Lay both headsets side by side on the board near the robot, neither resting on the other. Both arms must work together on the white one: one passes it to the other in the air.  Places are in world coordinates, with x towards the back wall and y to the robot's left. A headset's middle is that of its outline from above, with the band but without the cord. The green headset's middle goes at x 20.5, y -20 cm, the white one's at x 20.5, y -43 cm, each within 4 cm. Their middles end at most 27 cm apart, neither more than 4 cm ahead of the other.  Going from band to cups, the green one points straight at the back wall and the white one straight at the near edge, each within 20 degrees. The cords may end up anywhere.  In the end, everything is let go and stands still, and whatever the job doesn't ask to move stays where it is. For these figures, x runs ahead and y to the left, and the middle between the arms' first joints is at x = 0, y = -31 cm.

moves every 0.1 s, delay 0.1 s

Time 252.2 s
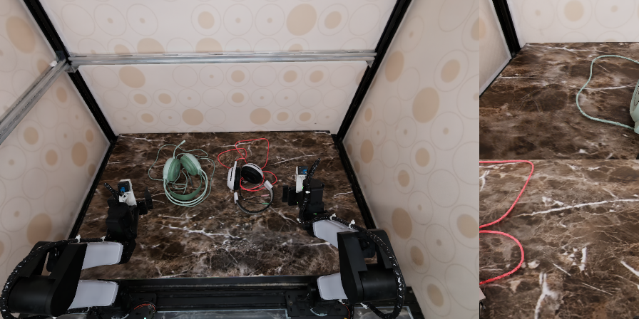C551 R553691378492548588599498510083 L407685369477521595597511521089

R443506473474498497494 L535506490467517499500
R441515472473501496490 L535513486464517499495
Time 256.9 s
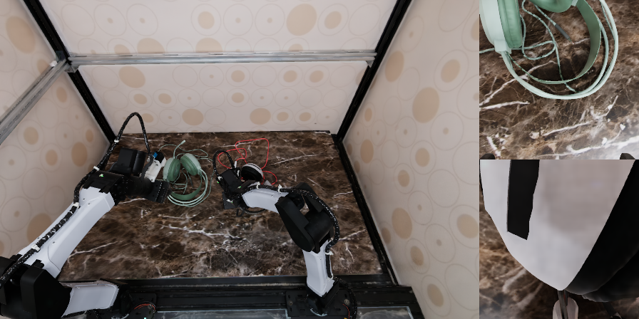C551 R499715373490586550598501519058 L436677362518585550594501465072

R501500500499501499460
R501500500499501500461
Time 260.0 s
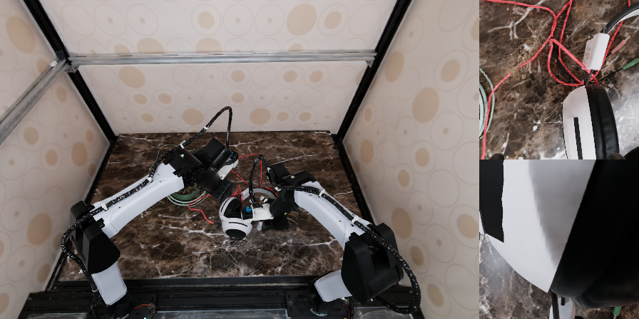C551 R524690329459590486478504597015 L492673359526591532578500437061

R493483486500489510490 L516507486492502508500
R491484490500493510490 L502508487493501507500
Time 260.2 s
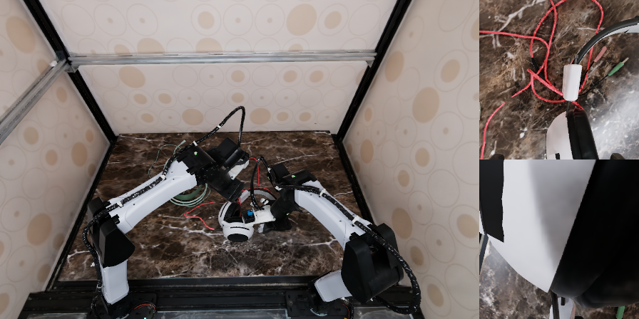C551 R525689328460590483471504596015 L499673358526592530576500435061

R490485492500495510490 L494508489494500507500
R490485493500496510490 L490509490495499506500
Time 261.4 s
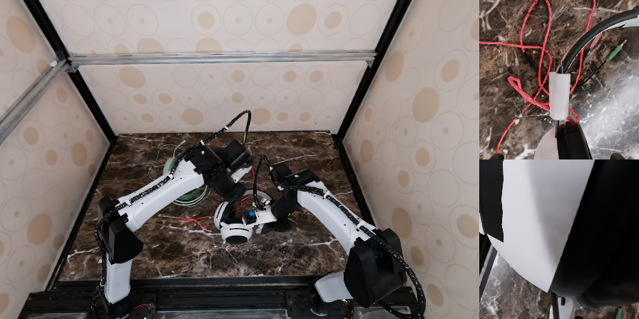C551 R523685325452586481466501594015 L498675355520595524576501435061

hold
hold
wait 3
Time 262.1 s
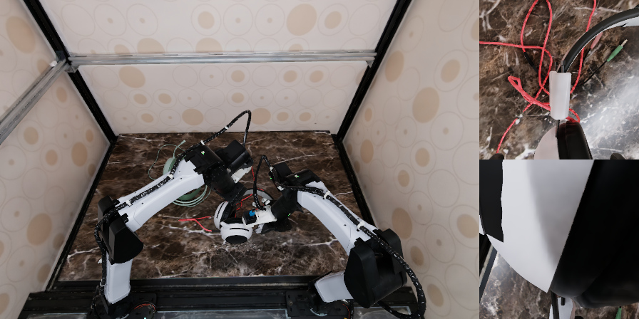C551 R523685325452586482466501594015 L498675355519595524576501435061

L510525511501504500500
L513533515501505500500
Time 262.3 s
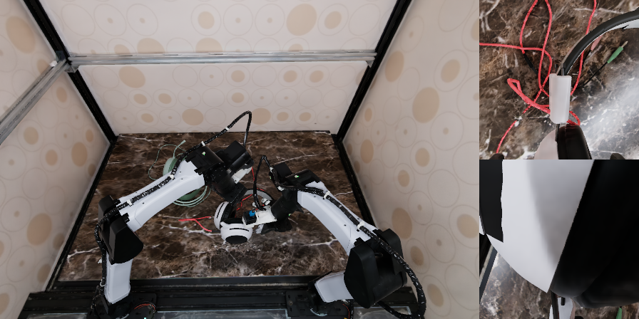C551 R523685325452586481466501594015 L499677356520595524576501435061

L513535515501505500500
L512534514501504499500
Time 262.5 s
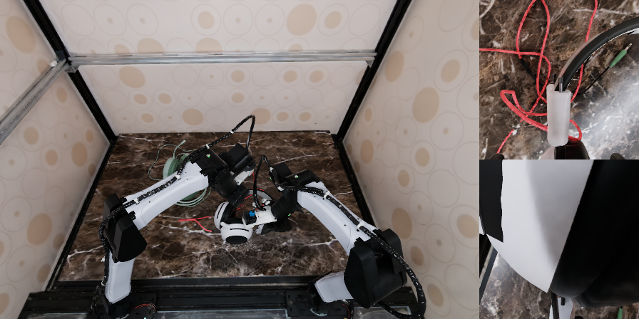C551 R523685325452586481466502594015 L501684357518595523574502433061

L510525511502504498500
L509519510502503497500
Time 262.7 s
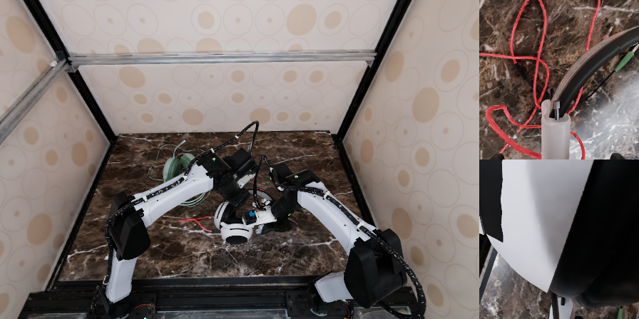C551 R523685325452586481466502594015 L502688358518596523574502432061

L507513508502502497500
L506511507501502498500
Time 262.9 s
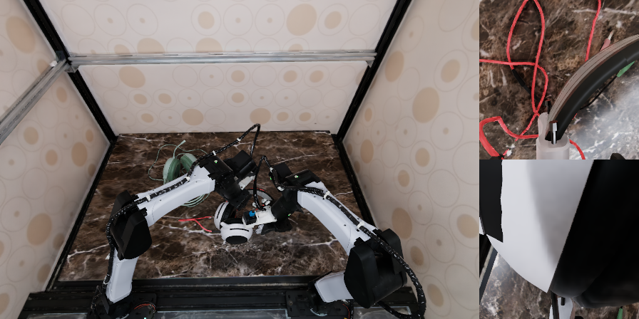C551 R523685325452586481466502594015 L503690359519595524573502432061

L504508506500502498460
L503506505500502498460
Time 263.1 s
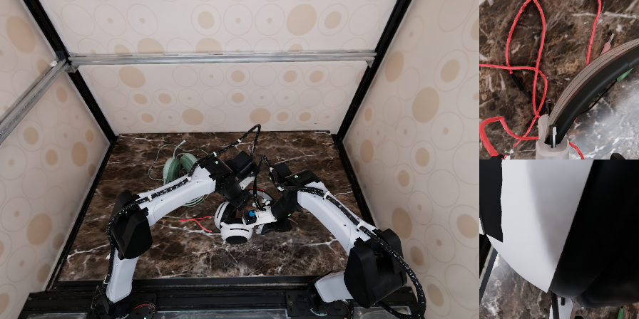C551 R523685325453586481466502594015 L504691360519595524573503432051

L503504503500502498460
R499499502 L503502502500501498477
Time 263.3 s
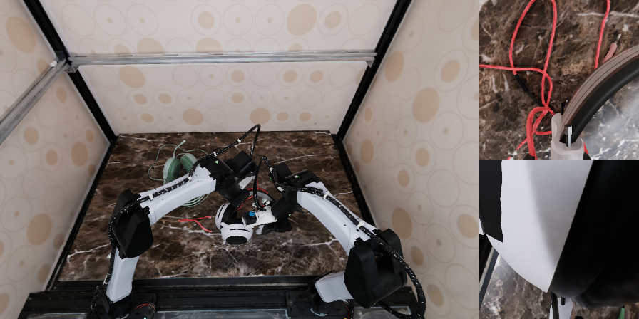C551 R523686325453586481467502594015 L503692361519595524573503432022

L503502503500501498481
L503502503500501498481
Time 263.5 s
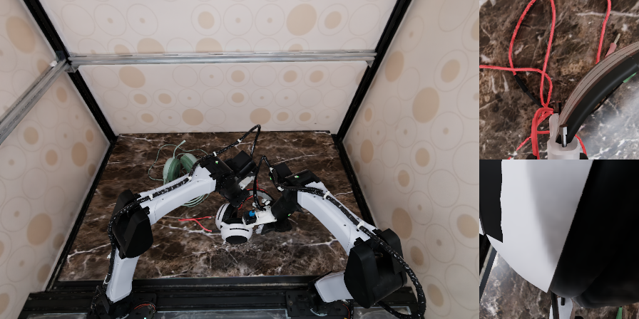C551 R523686325452586482467502594015 L503692361519595524573503431020

L503502503500501498481
L503502501
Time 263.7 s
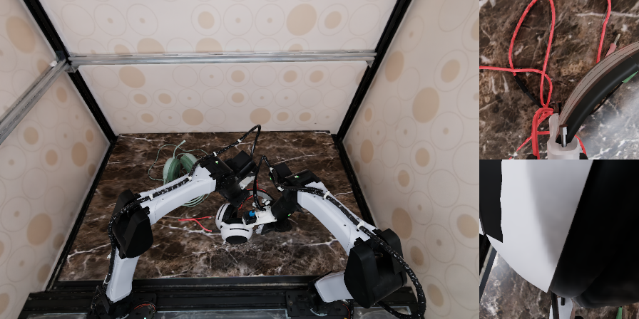C551 R523686325453586482467502594015 L503692361519595525572503431020

L503502500
L502501500
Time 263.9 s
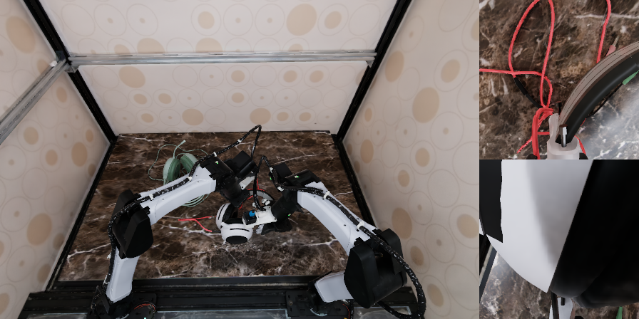C551 R523686325453586482467502594015 L504692361520595525572503430020

hold
R499499501
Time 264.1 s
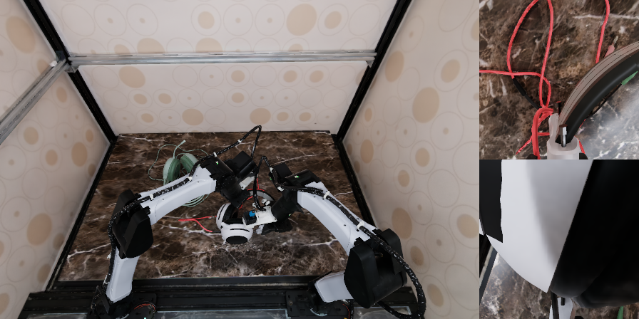C551 R523686325453586482467502594015 L504692361520595524572503430020

hold
R499499501
hold
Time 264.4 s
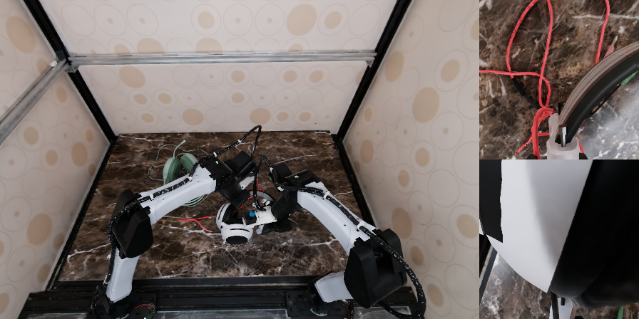C551 R523686325453586482466502594015 L504692361520595524572502430020

R499499501
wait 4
R499506501504499496490 L501495500499499503490
R500512501508499490490 L500491500498499508490
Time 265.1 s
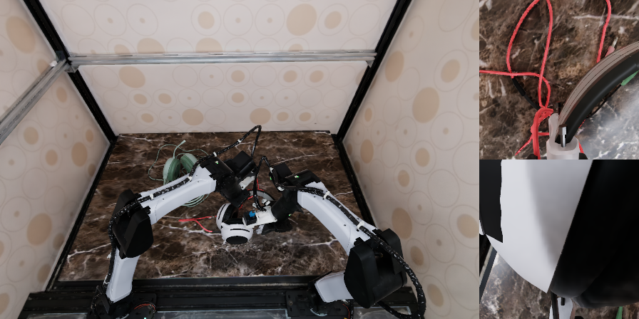C551 R523686325453586482466502594015 L504692361520595524572502430020

R501519501511499486490 L499487500496499512490
R499522501514499484490 L495485499496499514490
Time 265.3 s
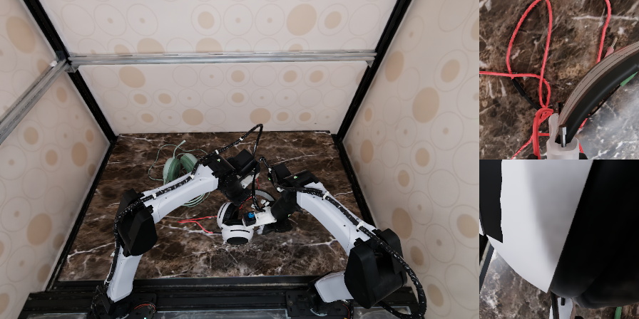C551 R524687325458589484466501594015 L505691361518596522571503430020

R498516501511500489537 L495488498498498511490
R498510503507501494537 L494491498500497507490
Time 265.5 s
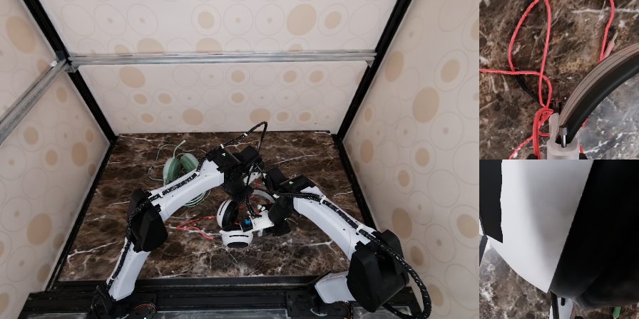C551 R524690325465593489464498593019 L505690362512598518570504429020

R500506503504503497527 L494493499502497504490
R507510501500505495500 L491491496501498504490
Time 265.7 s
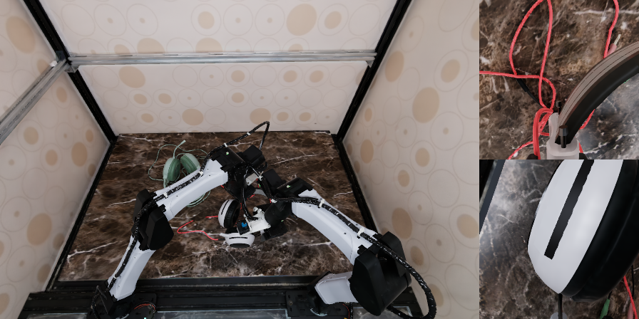C551 R521690326464593493461492592050 L506691362510598518571505430019

R509511499499505494500 L491488496502499504490
R510511498499504493500 L491488495501500503490
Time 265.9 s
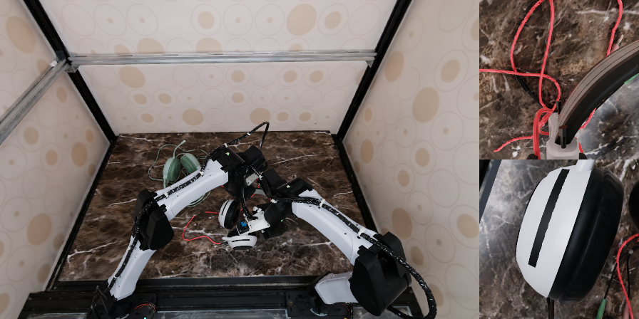C551 R521690326463593494462491592050 L506691362510598518572506431019

R510511497499504493500 L492489496501500503490
R514493499499503494506 L494490497
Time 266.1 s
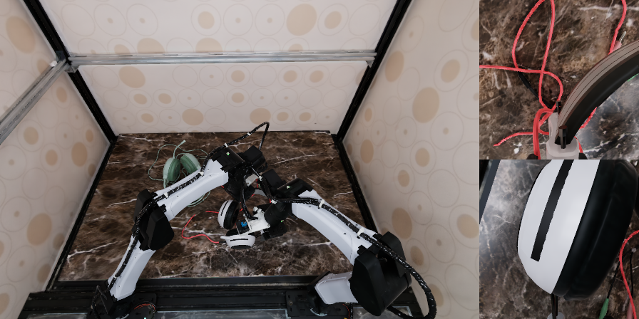C551 R521691326465593494463492593050 L505691362508598518572507431019

R517476500500502496506 L496490498
R528464504499506498512 L497495494501495500490
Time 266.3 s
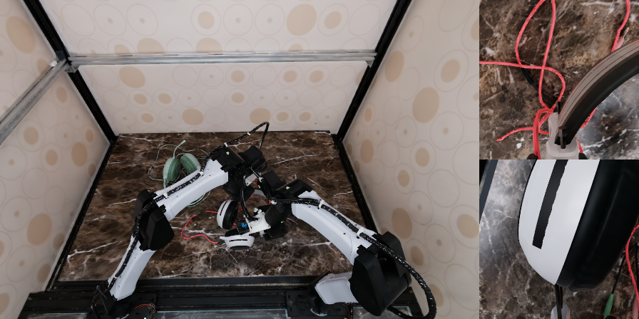C551 R523691325467594493464494593054 L504690362507598518572508431019

R540460507499510499509 L497499490500489500490
R552471505497514498514 L497502483499480500490
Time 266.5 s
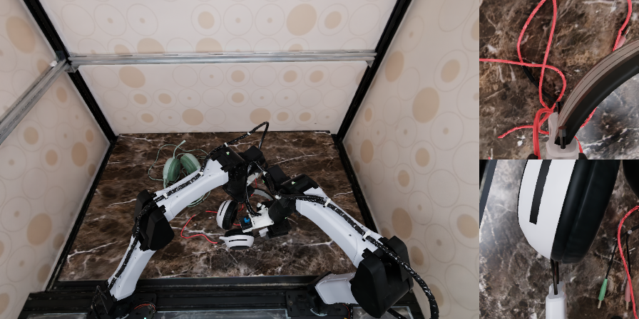C551 R526685328466594497469492595062 L504690361506598519573509432019

R555481501494515498510 L496505479498473500490
R557490500493517499515 L494507477498468501490
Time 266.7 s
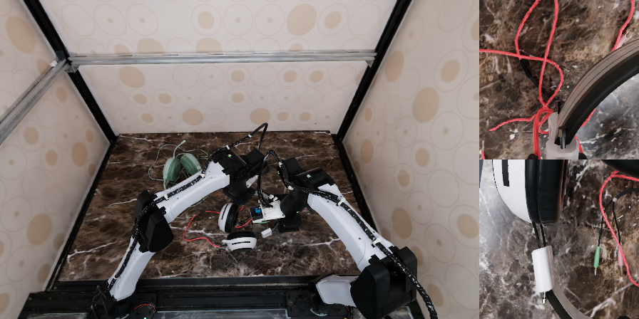C551 R535680330467594500480493598071 L504690358503598519579509439019

R557493502494518500510 L492508476498465501490
R551495502495517501512 L490508477498463501490
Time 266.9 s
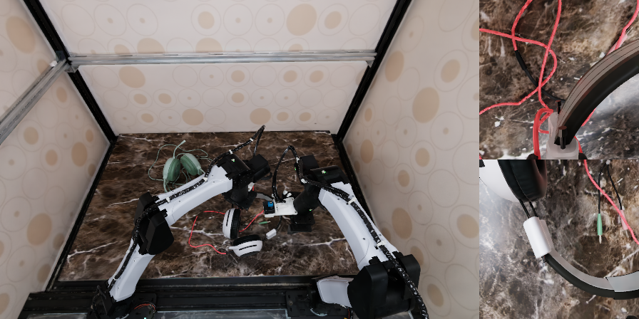C551 R545679332469595501493496600080 L504692355500598518587509451019

R545495503496515502508 L489507476498463501490
R532495502497510502508 L489507476498462501490
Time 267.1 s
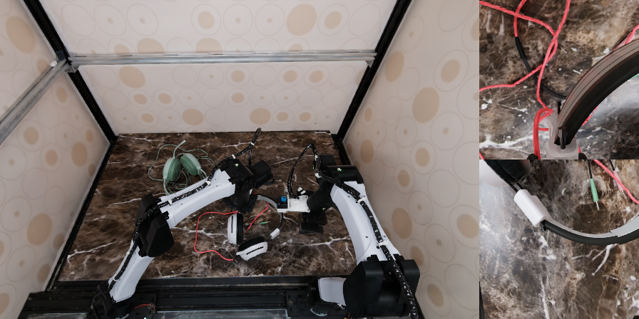C551 R554679333469595503506498600087 L503694351496598517594509466019

R524496502497507502500 L489508475497462502490
R511497500497502502500 L489509475497463502490
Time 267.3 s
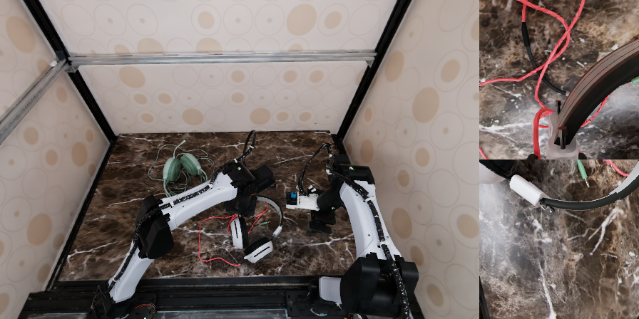C551 R560679334470595505514499599092 L503695347493599515598510483019

R504497499498499502500 L489511475497464502490
R500497498498498502500 L489516476496468503490
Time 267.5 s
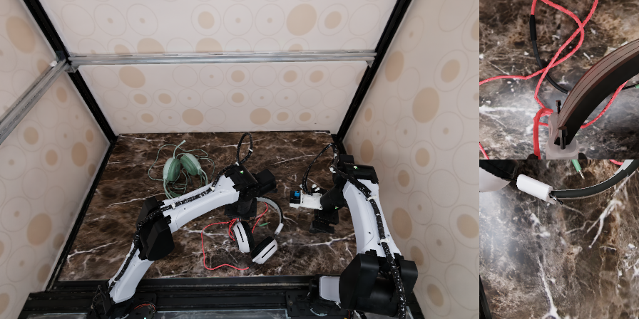C551 R562679334470595505516499599092 L502696344491599514600510500019

R500497498498498502500 L489518478496472502490
R500497498498499502500 L491521482496479501490
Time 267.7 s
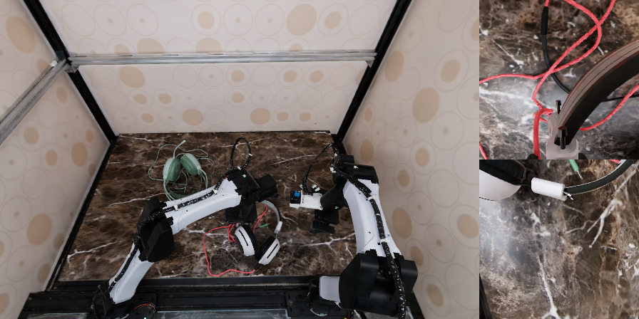C551 R562679334470595505515500599092 L501698341487599512598511514019

R500497499498499502500 L492526485496484501490
R499498499 L492535488495490503490
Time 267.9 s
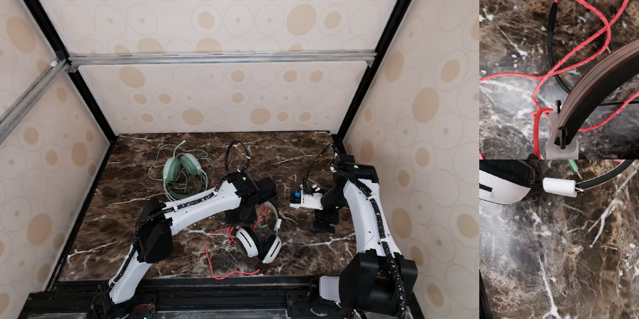C551 R562678334470595505515500599092 L501699340489599511597508524019

R499499499 L491543489495494505490
L487547489494497507490
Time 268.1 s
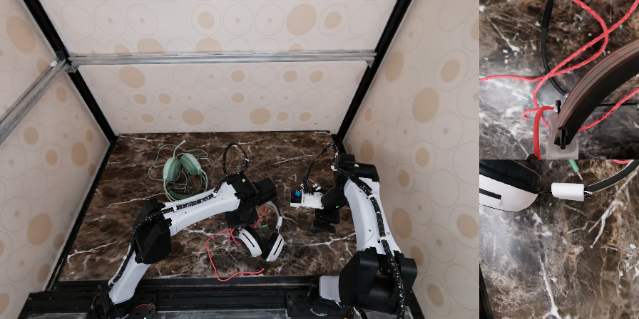C551 R562678334469595504514501599092 L503701339492599512596504529019

L483547489493499509490
L489538492495500506490
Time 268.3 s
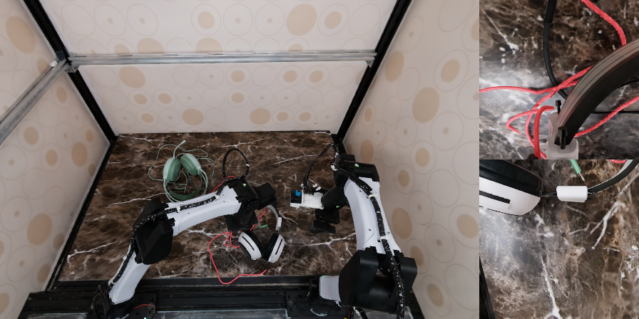C551 R562678334468595503514502599092 L502706338490599510595507531019

L491534494495500505490
L491530494495500506490
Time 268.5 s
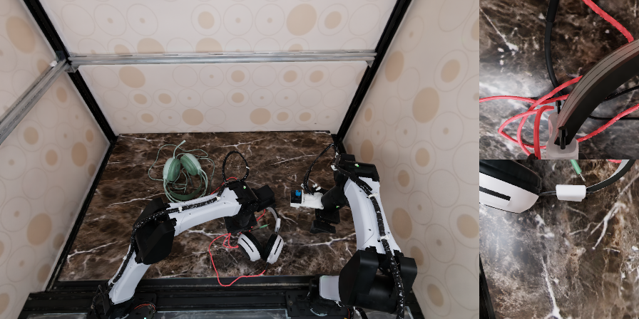C551 R562678333468595503514502599092 L501708338490599510595507531019

L491527494495500506490
L490527494495500506490
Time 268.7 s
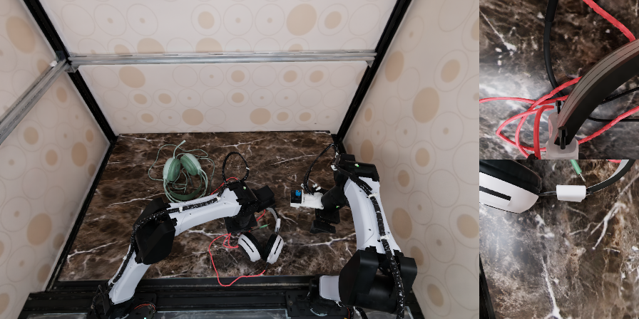C551 R562678333468595503514502599092 L501709338490599510595506531019

L490527494495500506490
L490527494495500506490
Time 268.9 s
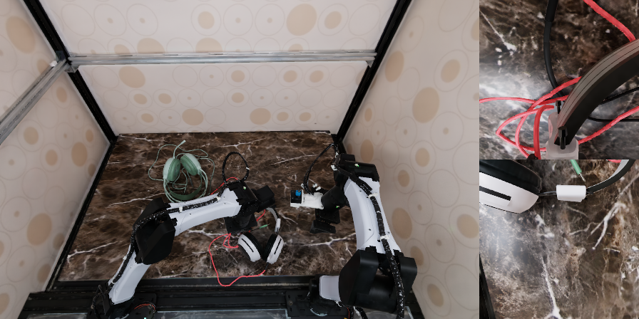C551 R562678333468595503514502599092 L501709338490599510595506531019

L490527494495500506490
L491525494496500506490
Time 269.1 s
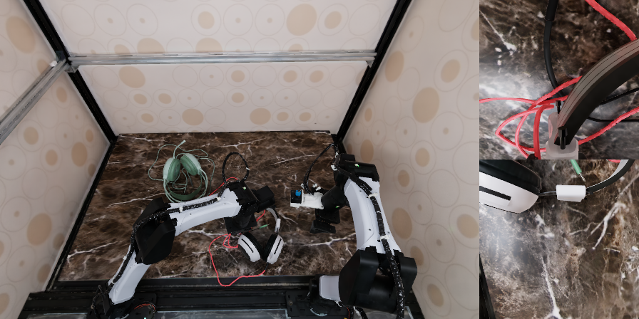C551 R562678333468595503514502599092 L501709338490599510595507531019

L492524495496500505490
L492523495496500505490
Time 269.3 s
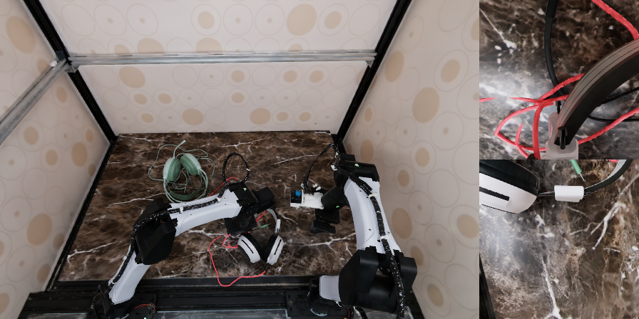C551 R562678333468595503514502599092 L501710337490599510595507530019

L491522496496500505490
L492521497496500505490
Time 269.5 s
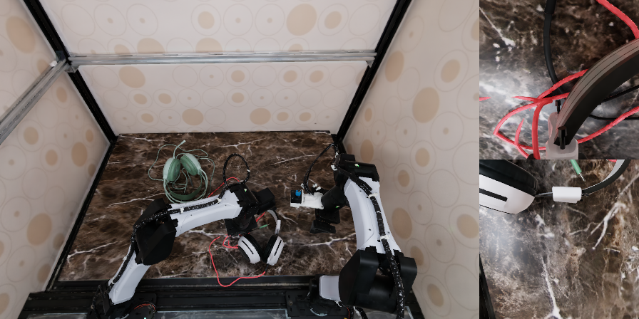C551 R562678333468595503514502599092 L502710337489599510595507530019

L491521497496499505490
L491521498496499505490
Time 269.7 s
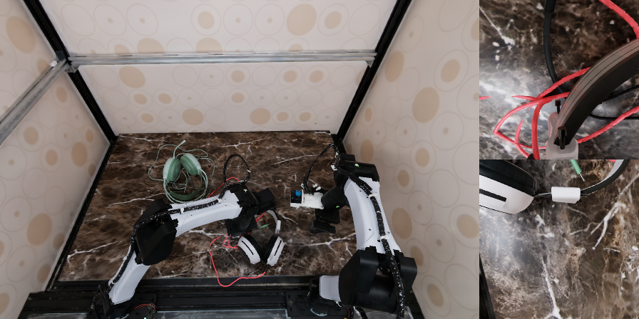C551 R562678333468595503514502599092 L502710336489599510595507530019

L491520498496499505490
L491520498496499505490
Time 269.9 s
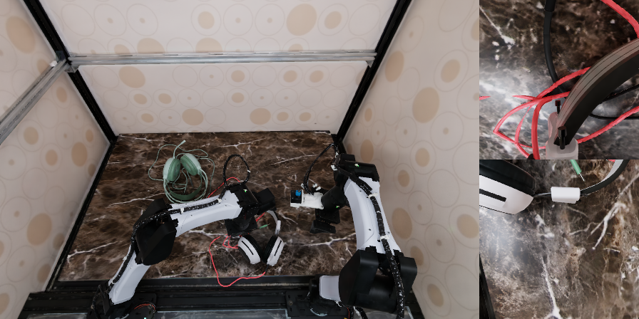C551 R562678333468595503514502599092 L502710336490599509595507530019

L491520498497499505490
L491520498497500505490
L492519498497500505490
L491518499497500505490
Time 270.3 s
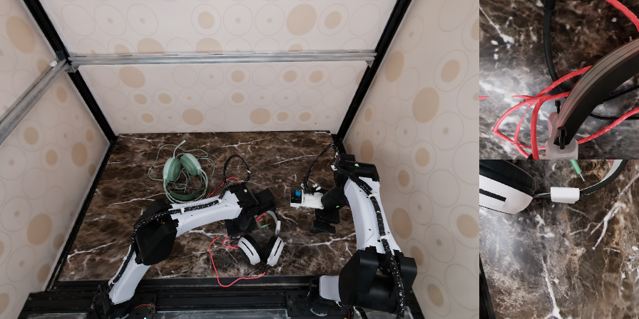C551 R562678333468595503514502599092 L501711336489599509595508530019

L492515499497500505490
L492513499498500504490
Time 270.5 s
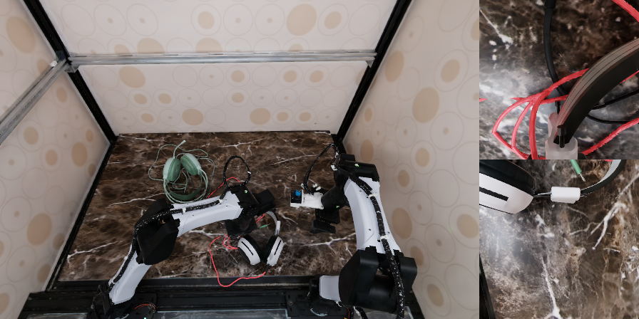C551 R562678333468595503514502599092 L501712336489599508595508530019

L492512499498500504490
L493511498498500504490
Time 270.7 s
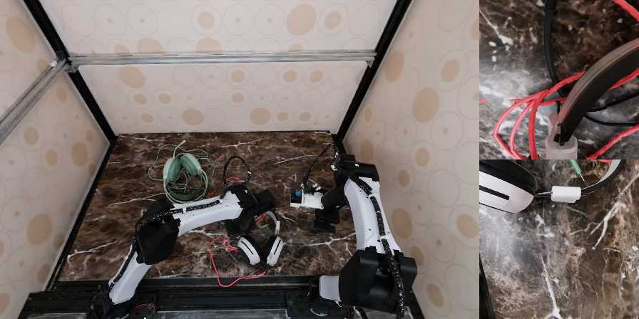C551 R562678333468595503514502599092 L501713336489599508595508530019

L493510498498500504490
L493510498498500504490
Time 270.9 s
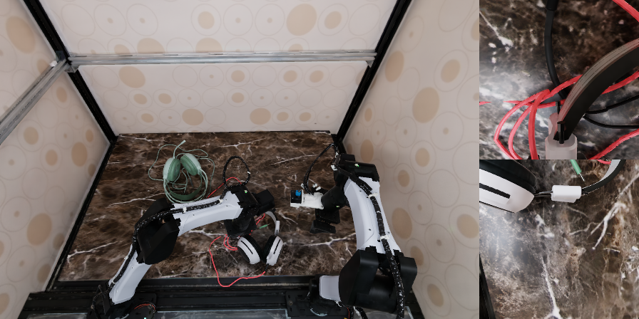C551 R562678333468595503514502599092 L501713336489599508595508530018

L493509498498500504490
L493509498498500504490
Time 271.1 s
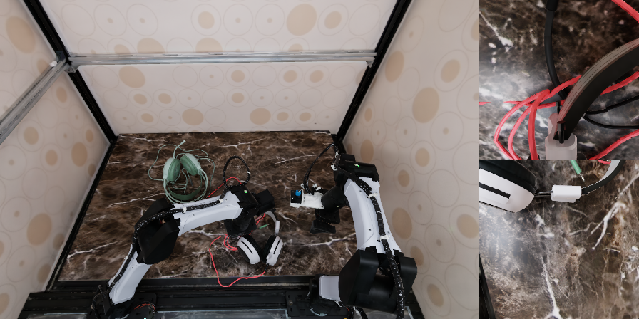C551 R562678334468595503514502599092 L501713336489599508595508530018

L493509498498500504490
L493509498498500504490
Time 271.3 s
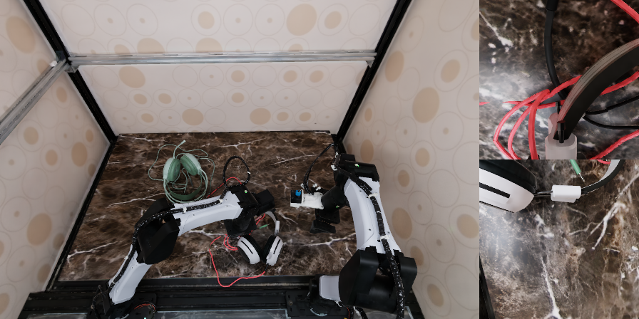C551 R562678334468595503514502599092 L501713336489599508595508530018

L493509498498500504490
L493509498498500504490
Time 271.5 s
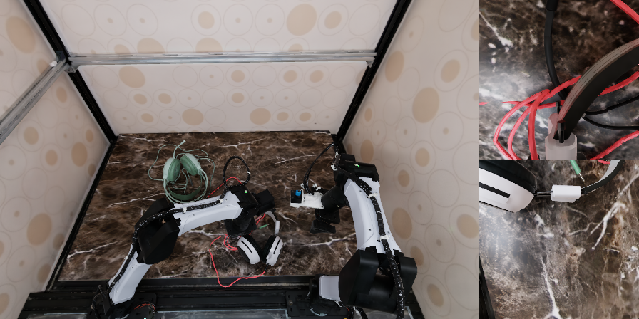C551 R562678334468595503514502599092 L501713336489599508595508530018

L493509497498500504490
L493509498498500504490
L493509497498500504490
L493509498498500504525
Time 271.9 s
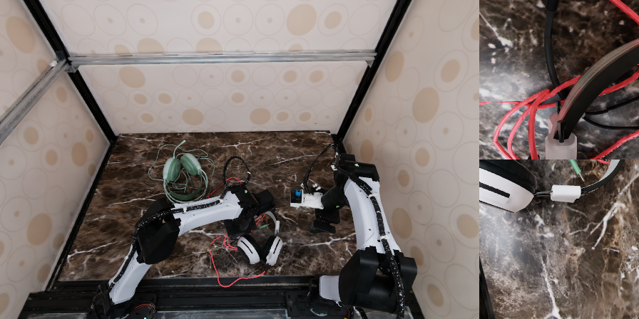C551 R562678334468595503514502599092 L501713336489599508595508530018

L493509497498500504525
L494508498498500504520
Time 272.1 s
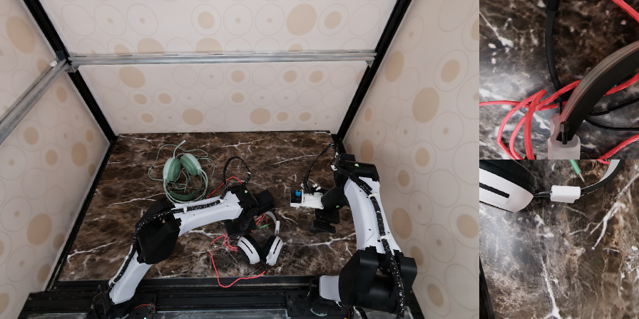C551 R562678334468595503514502599092 L500715336487599507595510531032

L498497498
L501490499
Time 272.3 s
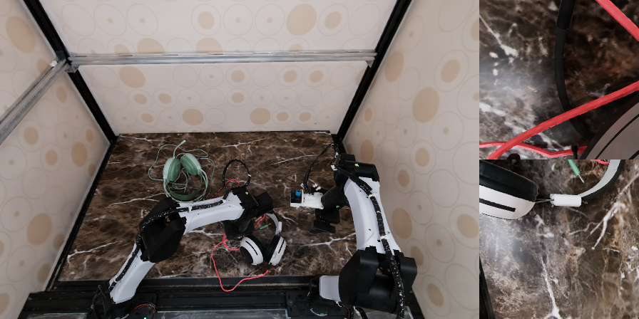C551 R562678334468595503514502599092 L499718337484599505594513531042

L502489498
L504473497501504499500
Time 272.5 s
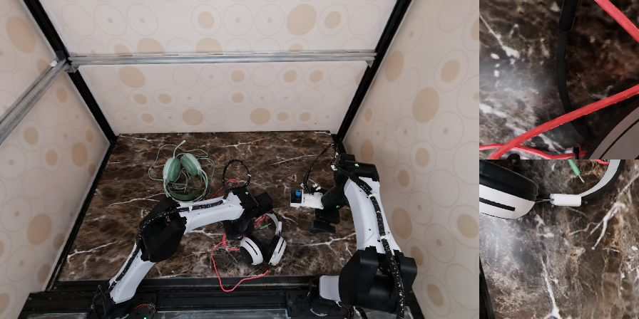C551 R562678334468595503514502599092 L498718337484599505594514531042

L507458497500507499500
L505444500500514498506
